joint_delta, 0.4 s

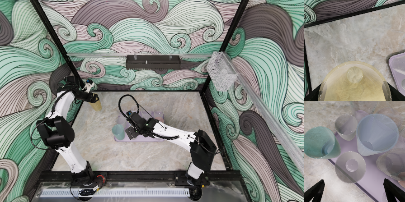R joints 57 95 74 -34 9 15, 257 42 160, 45 38 -80, 64 -77 -1, 96. L joints 13 109 103 -53 15 23, 478 363 207, 55 -15 -82, -26 -97 0, 83. Camera -130 -64 879, 65 0 -76, 0 -100 0

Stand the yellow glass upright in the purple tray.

R481446444484491485501 L456405457449488484489
